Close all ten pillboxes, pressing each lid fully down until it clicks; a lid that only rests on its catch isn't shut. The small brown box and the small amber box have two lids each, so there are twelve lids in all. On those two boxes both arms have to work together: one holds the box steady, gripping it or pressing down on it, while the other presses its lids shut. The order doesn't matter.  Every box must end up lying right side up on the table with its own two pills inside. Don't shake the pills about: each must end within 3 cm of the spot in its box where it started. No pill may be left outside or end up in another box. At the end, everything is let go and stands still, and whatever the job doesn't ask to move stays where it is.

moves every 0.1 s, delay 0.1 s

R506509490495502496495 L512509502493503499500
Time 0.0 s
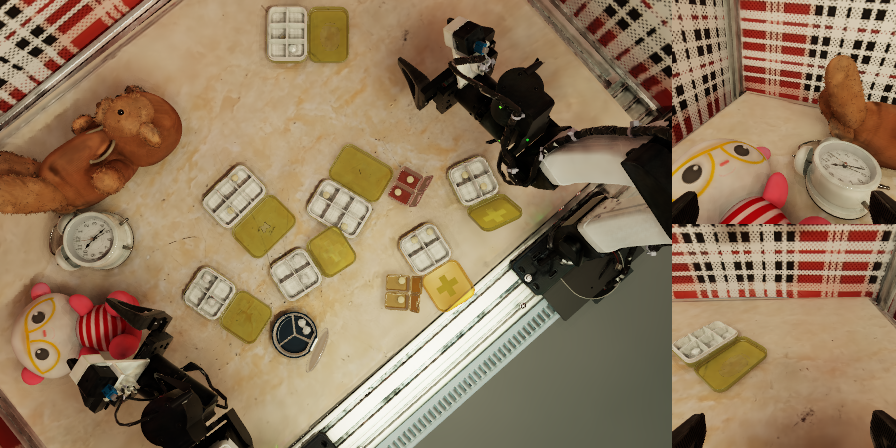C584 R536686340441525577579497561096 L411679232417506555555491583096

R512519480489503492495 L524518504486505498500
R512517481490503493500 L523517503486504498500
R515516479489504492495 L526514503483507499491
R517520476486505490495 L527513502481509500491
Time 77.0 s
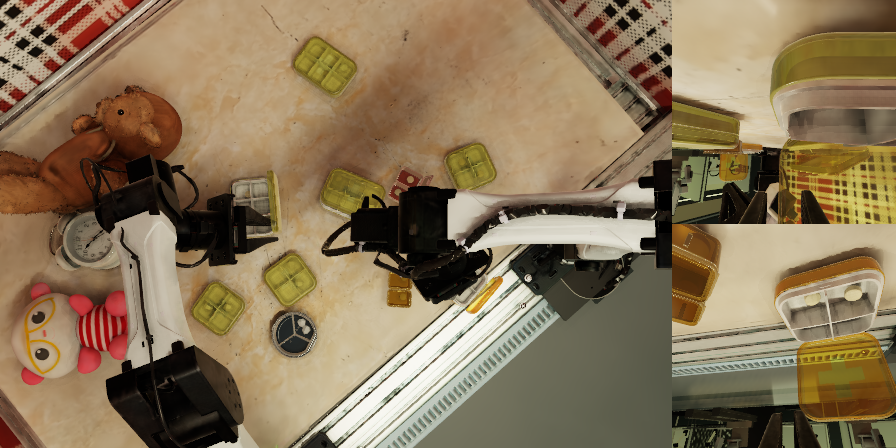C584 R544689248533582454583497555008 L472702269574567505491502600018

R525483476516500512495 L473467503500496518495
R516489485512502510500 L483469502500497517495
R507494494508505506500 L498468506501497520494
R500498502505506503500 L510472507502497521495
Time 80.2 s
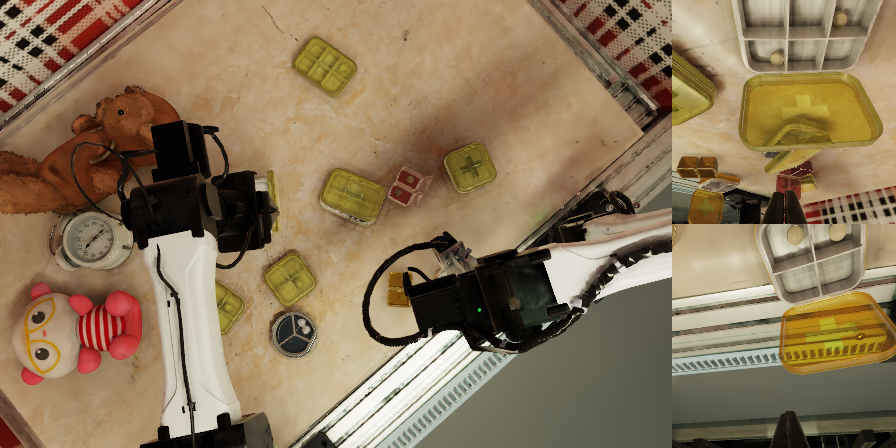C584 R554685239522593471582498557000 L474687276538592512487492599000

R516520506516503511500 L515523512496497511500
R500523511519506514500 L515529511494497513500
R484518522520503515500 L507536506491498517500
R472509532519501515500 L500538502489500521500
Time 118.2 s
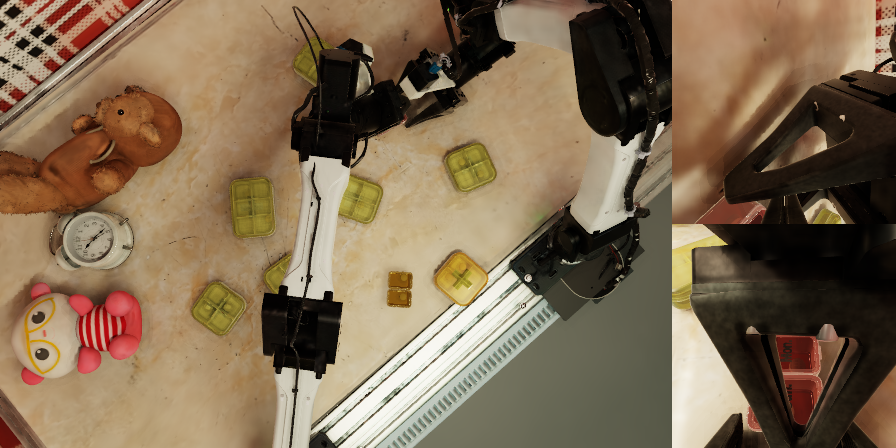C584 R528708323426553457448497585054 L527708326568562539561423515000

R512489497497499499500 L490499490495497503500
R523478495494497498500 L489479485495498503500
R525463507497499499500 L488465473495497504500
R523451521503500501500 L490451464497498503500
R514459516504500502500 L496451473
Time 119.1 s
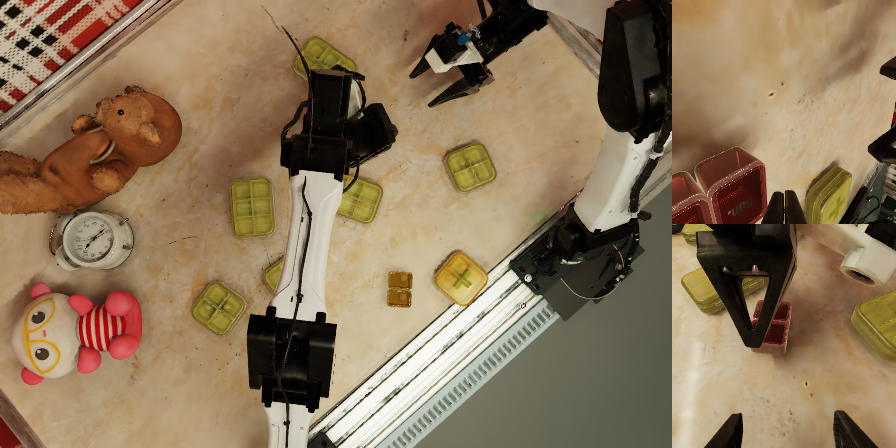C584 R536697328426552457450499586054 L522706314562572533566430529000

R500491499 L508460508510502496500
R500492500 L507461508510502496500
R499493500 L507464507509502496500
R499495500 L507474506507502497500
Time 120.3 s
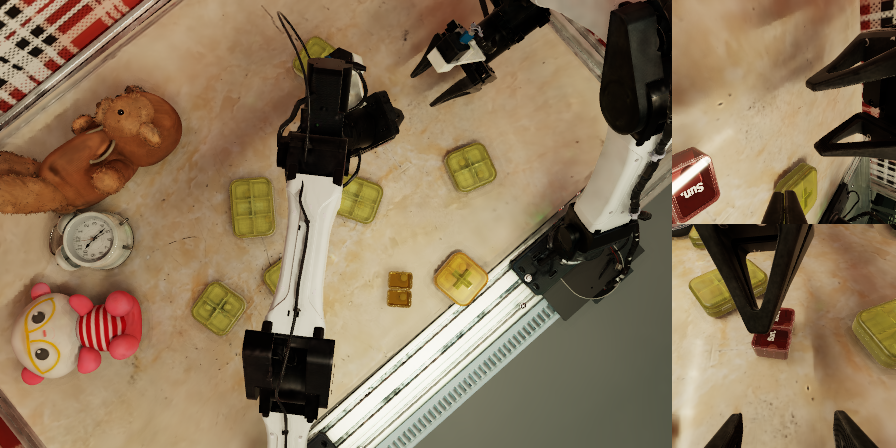C584 R536695328427552457448498585054 L523695316564566539564426520000

L499505499
hold
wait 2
R504495507506505497500 L487498500499500500514
R508489513511509494500 L475496499498500500510
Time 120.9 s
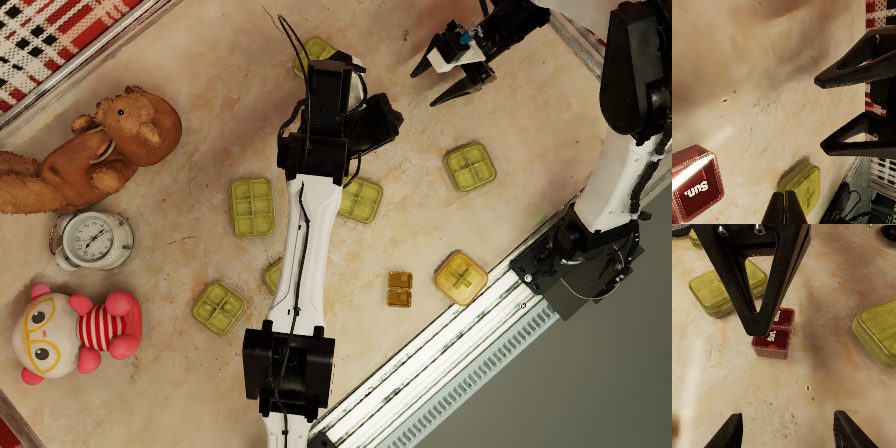C584 R536695328427553457448498585054 L523696316564566538564426522002

R512481515515511494505 L466493501498499500515
R513477516516512494505 L457489505499497500509
R516486517513513494500 L456491505499496500516
R517495517509513493500 L460495502498497500511
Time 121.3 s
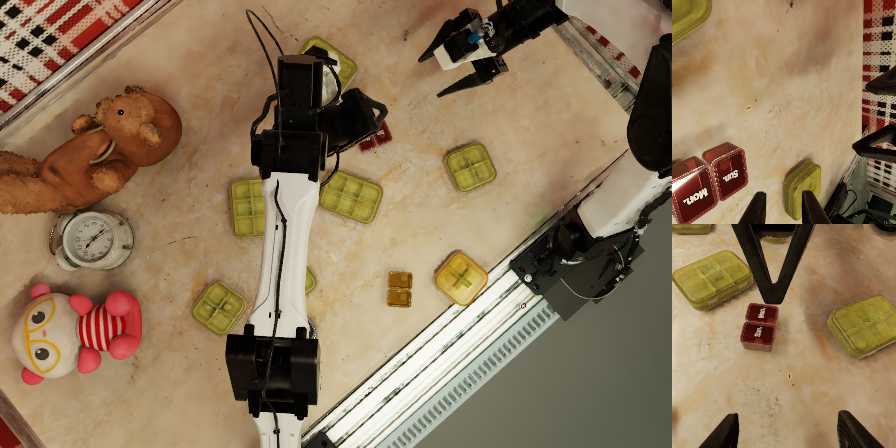C584 R538686330426561472454485588058 L512692317563566541562426524022

R518501517507513492500 L464498501497498500516
R517501517507513492500 L465498503497498500511
R513502513505510495500 L476504502497499500505
R514502514506510495506 L479511501496499500510
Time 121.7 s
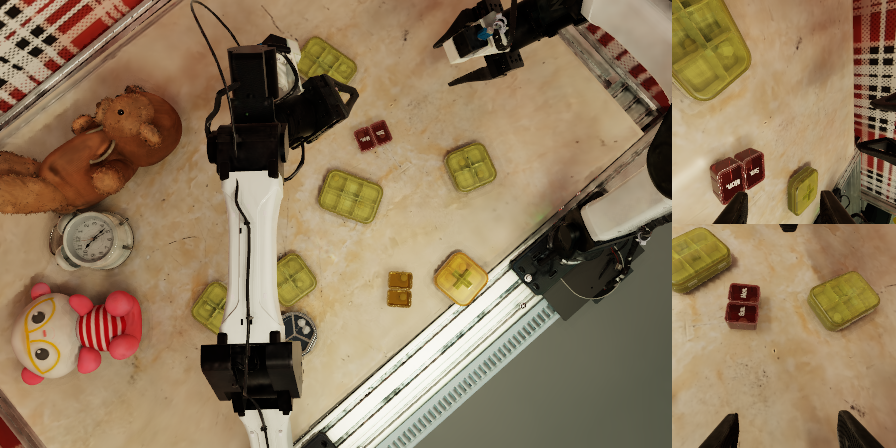C584 R542683333428568486462480590058 L500685320561565546561425525040

R516504514505510495506 L481514500495498500510
R514505512504509495500 L486513501497499500506
R512504511503508497500 L485511502498498500511
R510504510503507497500 L485510503498497500511
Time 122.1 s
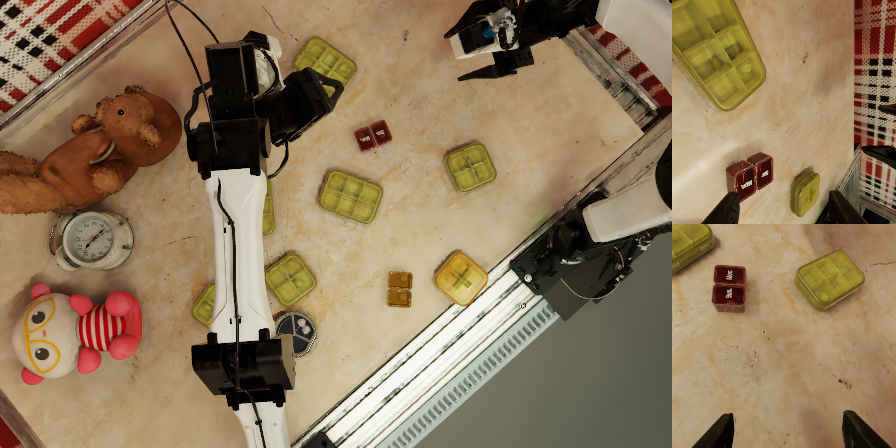C584 R546683335431572494468477592064 L494685321559565547560425528052

R508505508502506498500 L489510503498498500506
R508504507502506498506 L489509504499497500511
R508504508502505498506 L490509504499495500510
R509505509502506498500 L489510504498494500505
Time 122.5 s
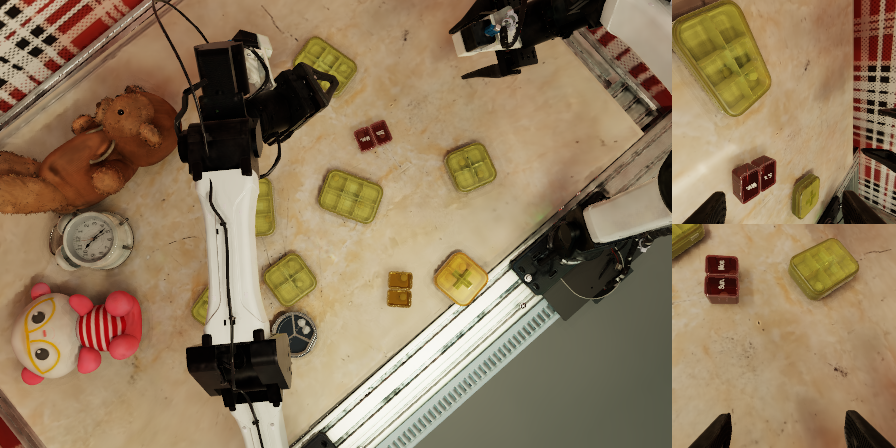C584 R547683336432573498471476593068 L492684322558565549560425529067

R509505509502506498500 L487506503498493500500
R509505509502506498500 L486495505501493501500
R509505509502506498500 L485493504501493502500
R509505509502506498500 L485491502501494502500
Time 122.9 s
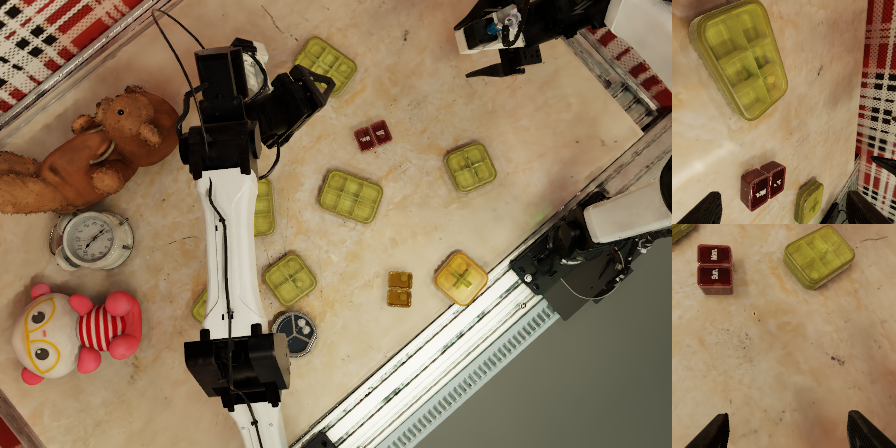C584 R549683337434575501473476593070 L490689322557566549557425534069

R509505508502505498500 L486488501502496502500
R507504506502504499500 L489489501502497502500
R505503505502504500500 L491490501502497502500
R504503504501503500500 L493492501502498502500
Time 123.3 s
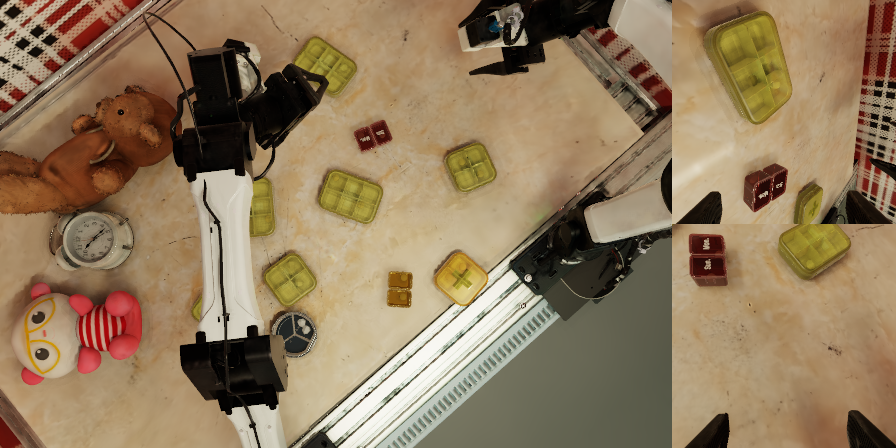C584 R551684338435576503475476594070 L488688322556566550556426536069

R503503505501503500500 L494492500502498502500
R503503505 L494491501502498502500
R503503505 L494492501
R502503504 L495494501
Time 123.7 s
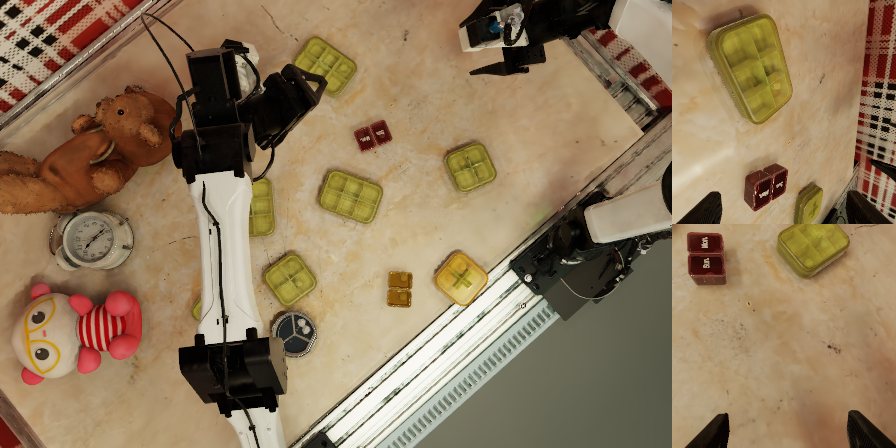C584 R551684339435576504476475594070 L487687322555566551556426536069

R501502503 L497498501
hold
hold
hold
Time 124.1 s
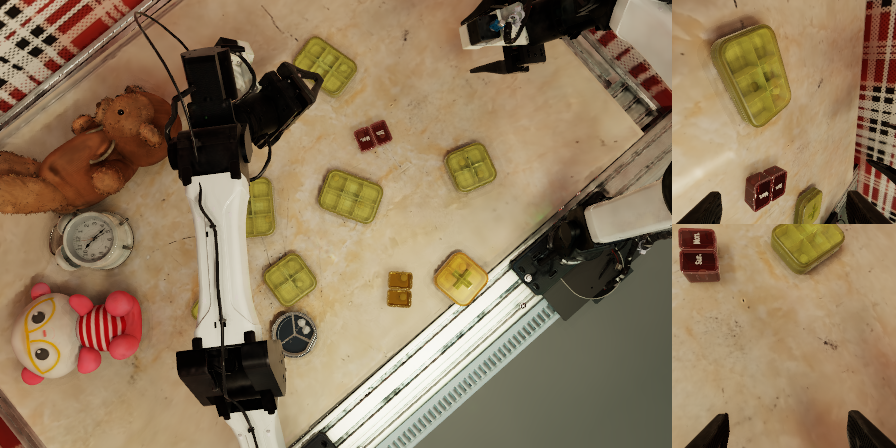C584 R552684340435576505478475594070 L486686322553566553557426536069

hold
hold
hold
hold
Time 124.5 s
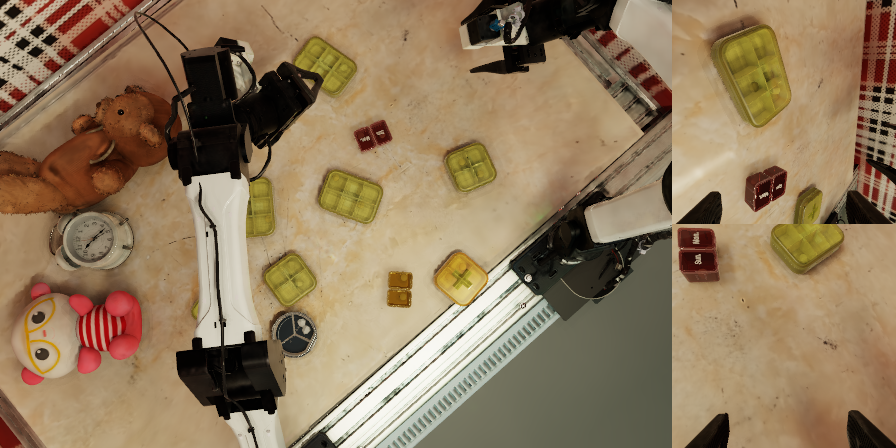C584 R552685340435576505478475594070 L486686322553566553557426536069

hold
hold
hold
hold
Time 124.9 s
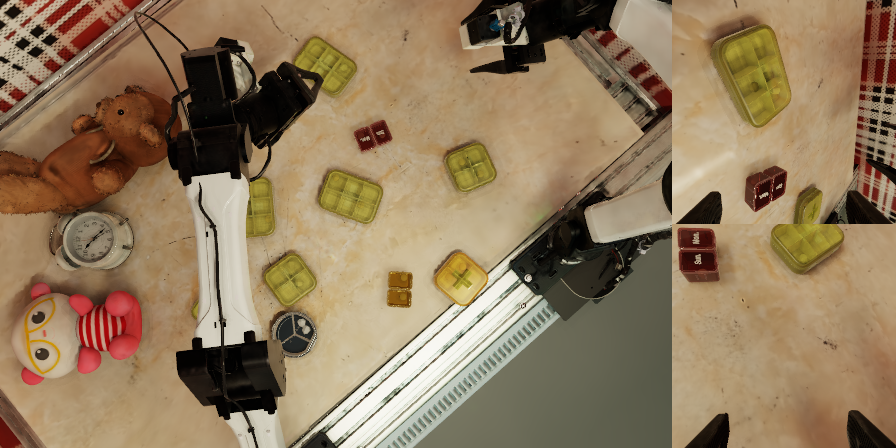C584 R552685340435576505478475594070 L486686322553566553557426536069

hold
hold
hold
hold
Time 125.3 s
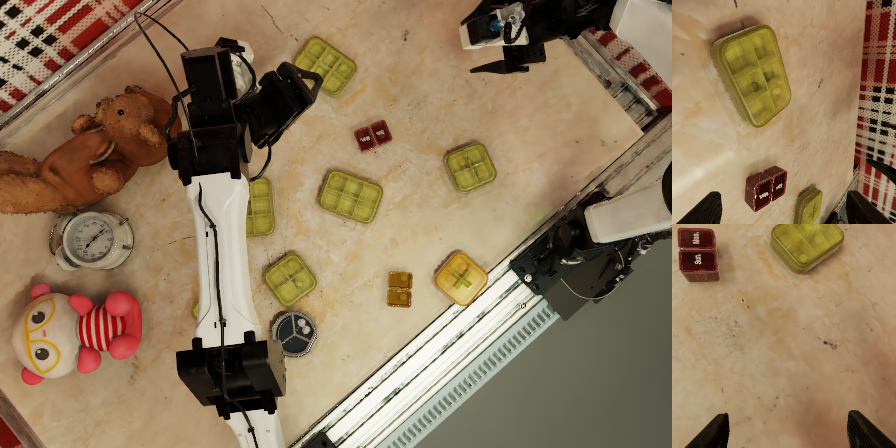C584 R552685340435576505478475594070 L486686322553566553557426536069

done
